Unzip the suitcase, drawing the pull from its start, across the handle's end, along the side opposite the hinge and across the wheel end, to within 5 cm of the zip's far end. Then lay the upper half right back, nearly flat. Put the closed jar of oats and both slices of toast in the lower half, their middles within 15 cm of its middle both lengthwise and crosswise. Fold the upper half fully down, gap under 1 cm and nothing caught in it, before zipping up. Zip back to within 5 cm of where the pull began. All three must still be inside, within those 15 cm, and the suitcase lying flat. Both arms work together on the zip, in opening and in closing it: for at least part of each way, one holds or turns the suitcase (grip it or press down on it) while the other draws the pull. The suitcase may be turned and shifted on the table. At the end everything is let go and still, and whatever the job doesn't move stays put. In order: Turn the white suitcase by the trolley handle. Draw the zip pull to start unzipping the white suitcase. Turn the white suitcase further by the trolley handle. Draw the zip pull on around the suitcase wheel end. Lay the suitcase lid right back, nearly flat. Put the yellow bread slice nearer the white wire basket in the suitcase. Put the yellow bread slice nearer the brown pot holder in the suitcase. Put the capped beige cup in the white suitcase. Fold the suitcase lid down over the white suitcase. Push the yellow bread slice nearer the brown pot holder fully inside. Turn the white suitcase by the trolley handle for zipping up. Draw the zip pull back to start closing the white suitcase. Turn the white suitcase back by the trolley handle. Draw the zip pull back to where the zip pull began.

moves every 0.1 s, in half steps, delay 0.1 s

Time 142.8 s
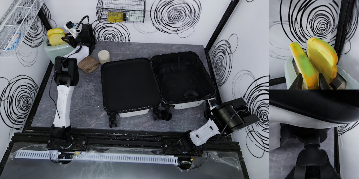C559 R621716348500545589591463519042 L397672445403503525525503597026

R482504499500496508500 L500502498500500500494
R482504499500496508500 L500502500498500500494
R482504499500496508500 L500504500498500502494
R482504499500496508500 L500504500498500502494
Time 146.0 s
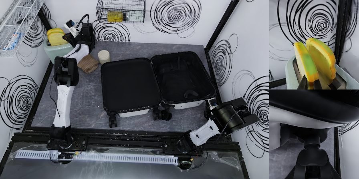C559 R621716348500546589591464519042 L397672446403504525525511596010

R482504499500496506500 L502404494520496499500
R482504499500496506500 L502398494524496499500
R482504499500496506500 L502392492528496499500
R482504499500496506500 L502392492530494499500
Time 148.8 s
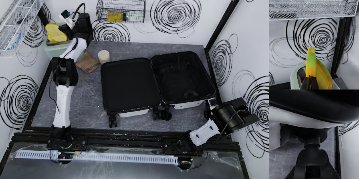C559 R621716348499546589591464519042 L397655445403502523523503597003

R484502499 L502504502
R484504499 L502504502
R486502499 L500504502
R486502499 L500504502
R484502499 L500504502
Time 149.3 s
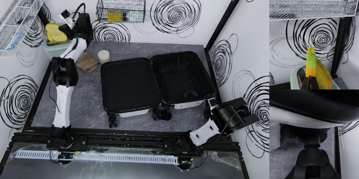C559 R621716348499546589591464519042 L397655445403502523523503597003

R484504499 L500504502
R484504499 L502504502
R486502499 L500504502
R484504499
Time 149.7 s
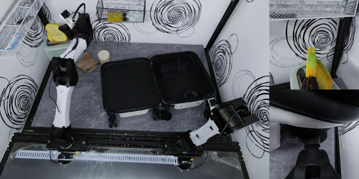C559 R621716348499546589591464519042 L397655445403502523523503597003

R484504499 L504480496
R484504499 L506458490
R486502499 L514448467500502498500
R486502499 L523438445504506496500
R486502499 L529438435509516488506
R484504499 L535436434515524479500
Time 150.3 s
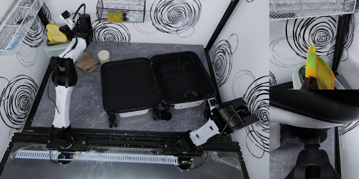C559 R621716348499546589591464519042 L399656442404504527527507596003

R484504499 L535436444521530473500
R484504499 L538442454522534467500
R486502499 L538442462524536465500
R486502499 L541444470522540463500
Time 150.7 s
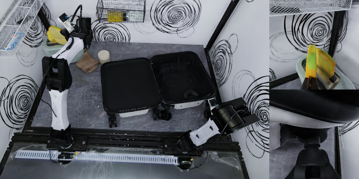C559 R621716348499546589591464519042 L402655435410516541542502591003

R484504499 L551450474520540461500
R484504499 L559454477520542459500
R484504499 L573458478518542459500
R486502499 L583464474518542459500
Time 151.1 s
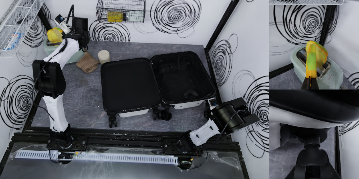C559 R621716348499546589591464519042 L407654431423529556556489582003

R486502499 L597468473516542457500
R486502499 L607474471514544455500
R484504499 L615478472512542455500
R484504499 L609474469512536457500
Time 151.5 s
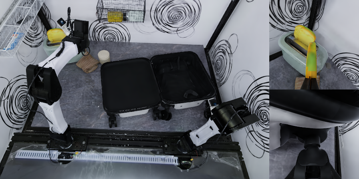C559 R621716348499546589591464519042 L420657427443543570568476569003

R484504499 L581454472516524465500
R486502499 L575444470516518467500
R486502499 L577442468518516467500
R486502499 L579444468516516467500
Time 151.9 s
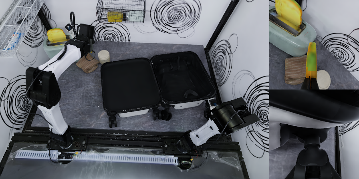C559 R621716348499546589591464519042 L434662424463553576572465560003

R484504499 L582450466514516467500
R484504499 L583448468514514467500
R484504499 L584450466512514467500
R486502499 L561444473515508475500
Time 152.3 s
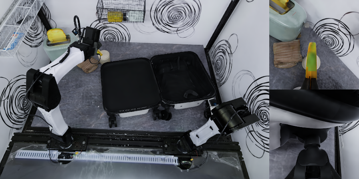C559 R621716348499546589591464519042 L448666420478559578572456553003

R486502499 L561442475515508473500
R486502499 L565442475515508471500
R484504499 L579446470513512469500
R484504499 L561442475515510475500
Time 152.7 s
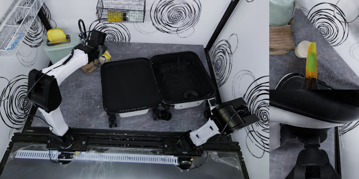C559 R621716348499546589591464519042 L459669416490563577570449550003

R484504499 L561442477515510473500
R486502499 L565442479515510469500
R486502499 L577440478516514465500
R486504499 L589442478516518461500
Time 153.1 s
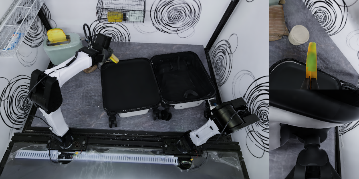C559 R621716348499546589591464519042 L469673412502567574568445548003

R484504499 L591442480516520457500
R484504499 L575434486518516461500
R484504499 L578434490520518457500
R486502499 L580436490522522451500
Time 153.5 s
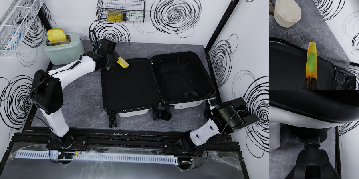C559 R621716348499546589591464519042 L481677407519569570564437544003

R486502499 L578438490521526447500
R486502499 L576434492523528443500
R484504499 L572424499525530439500
R486504499 L568418503525530437500
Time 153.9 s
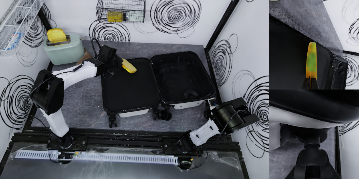C559 R621716348499546589591464519042 L490685403540566564556427539003

R486502499 L566426505521530439500
R486502499 L563436509519530439500
R484504499 L551458512520522451500
R484504499 L539484512518516465500
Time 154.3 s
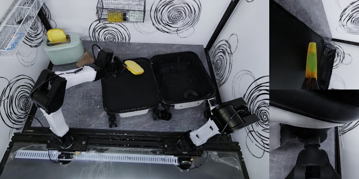C559 R621716348499546589591464519042 L498686400563553557541415534003

R486504499 L527472515519508475500
R486502499 L521462523521502481500
R486502499 L517468521521500485500
R484504499 L511474520520498489500
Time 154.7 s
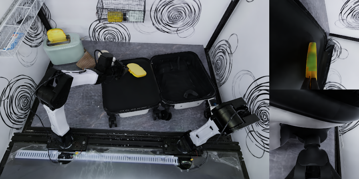C559 R621716348499546589591464519042 L501692400570547553535412532003

R484504499 L509480518518498491500
R484504499 L507482518516498493500
R486502499 L507484516514498495500
R486502499 L505486516512498495500
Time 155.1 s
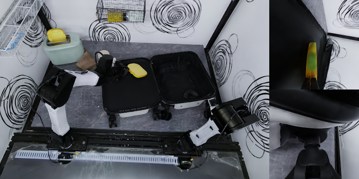C559 R621716348499546589591464519042 L501693400572544554533410529003

R486502499 L503492514510496498500
R484504499 L503496514510496498500
R484504499 L501500512508496500500
R486502499 L501500512506496500500
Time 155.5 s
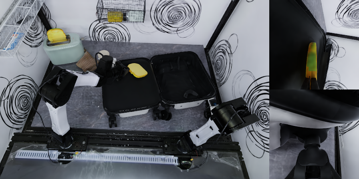C559 R621716348499546589591464519042 L502694401573541554531409527003

R486502499 L498500510506496502500
R486502499 L498498510504496502500
R486504499 L498498510504494502500
R486502499 L498498510504494502500
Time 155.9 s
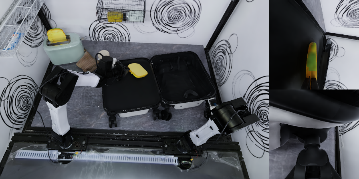C559 R621716348499546589591464519042 L502694401574540555531408526003

R486504499 L498498510504494502500
R484504499 L498498508504496502500
R484504499 L496496508
R484504499 L496496508
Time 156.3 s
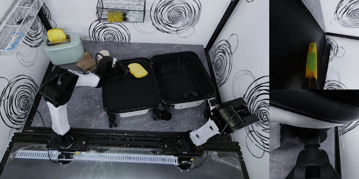C559 R621716348499546589591464519042 L502694401573540555530408525003

R486502499 L496496508
R486502499 L496496508
R486502499 L496496508
R486502499 L498496506
R486502499 L498496506
R486502499 L498496506
R486504499 L498496506
R484504499 L500496504
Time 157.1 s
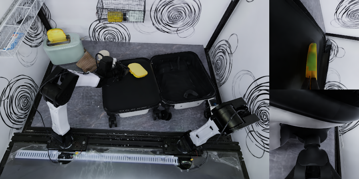C559 R621716348499546589591464519042 L502694401573540556531408525003

R484504497 L500496502
R484504499 L502496502
R486502499
R486502499
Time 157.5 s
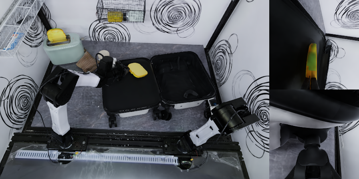C559 R621716348499546589591464519042 L502694402572540557531408525003

R486502499
R486502499
R486504499
R486502499
R484504499
R484504499 L502498498498502500519
R484504499 L502498498498502500519
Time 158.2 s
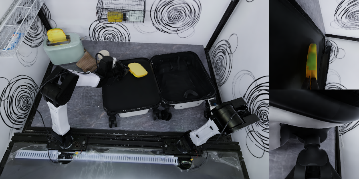C559 R621716348499546589591464519042 L502695402572540557532408525006

R486502499 L504494498500502498512
R486502499 L506482500504504496500
R486502499 L508478500506504494500
R486502499 L508480502506504494500
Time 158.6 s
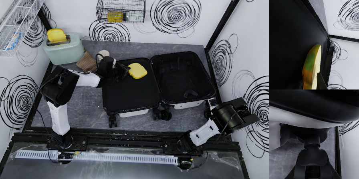C559 R621716348499546589591464519042 L501697402570543556533410528021

R486502499 L494470492506502494500
R486504499 L481462483506502496500
R484504499 L467452470504502496500
R484504499 L454440460
R486504499 L452426458502502498533
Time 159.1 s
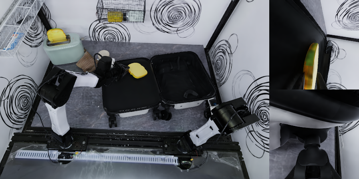C559 R621716348499546589591464519042 L499693400571541557532409526021

R486502499 L452424456500502500533
R486502499 L452434464501494512517
R486502499 L449450472499484526500
R486502499 L447478486498474538500
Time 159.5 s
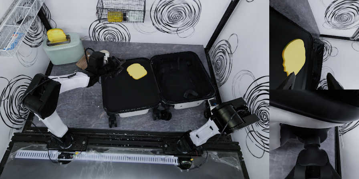C559 R621716348499546589591464519042 L492678397570538560531407522053

R486504499 L446490503500468544500
R484504499 L446496509500466546500
R486504499 L442500511500464548500
R486504499 L433498517500462550500
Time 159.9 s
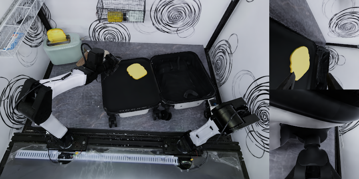C559 R621716348499546589591464519042 L486674398554548569544414526053

R486502499 L425494522502462550500
R484504499 L417496528504462550500
R486504499 L411504532502462550500
R486502499 L406514537502464552500
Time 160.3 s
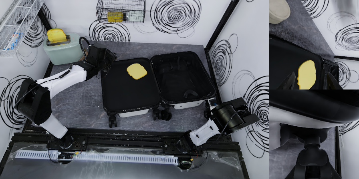C559 R621716348499546589591464519042 L478671403531554578556423531053

R486502499 L400518543500464552500
R484504499 L417520530500472540500
R486504499 L417514532500472540500
R486502499 L416508534502472540500
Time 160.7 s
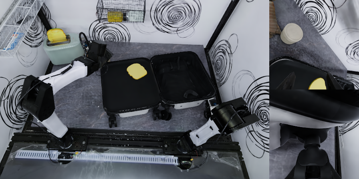C559 R621716348499546589591464519042 L467671409508556582566435538053

R486502499 L427506531502476534500
R484504499 L420506534502472536500
R486504499 L416506536502470540500
R486502499 L429504531502474534500
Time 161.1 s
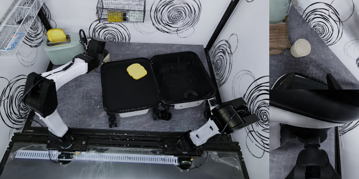C559 R621716348499546589591464519042 L458671415491554584570444544053

R486502499 L424506534504472536500
R486504499 L418502538506470538500
R486504499 L431498531506474532500
R486504499 L426496536506470534500
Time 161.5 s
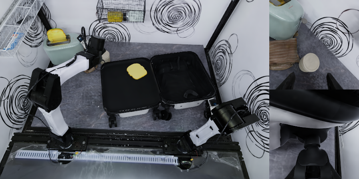C559 R621716348499546589591464519042 L448673421473550583573455551053

R484504499 L422492538508468536500
R484504499 L437492531507474530500
R486504499 L429496531506470532500
R486502499 L426494534506468536500
